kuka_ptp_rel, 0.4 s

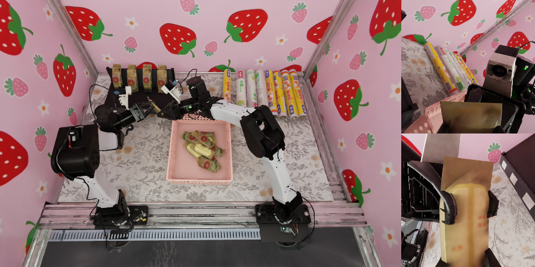R joints 39 130 97 6 -55 15, 367 161 162, -10 96 -26, 79 -8 -60, 31. L joints 6 100 36 68 62 -52, 390 196 191, 56 -83 3, -55 -34 76, 34. Camera -167 -3 889, 51 1 -86, -1 -100 -1

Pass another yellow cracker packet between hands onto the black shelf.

R: GRIP(58.9)
L: PTP_REL {A1 -0.04, A2 0.09, A3 0.25, A4 -0.41, A5 -0.05, A6 0.20}
L: GRIP(30.3)
